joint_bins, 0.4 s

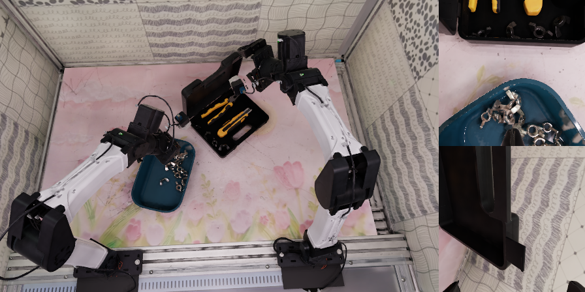R joints 11 109 102 -27 -24 -106, 527 -134 260, 65 55 -52, 41 33 85, 84. L joints -28 92 67 -36 9 20, 330 94 118, 31 -38 -87, -77 -64 0, 0. Camera -8 -29 924, 38 -2 -92, -5 -100 0

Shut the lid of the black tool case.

132 139 135 133 131 130 233 128 128 128 128 128 128 0
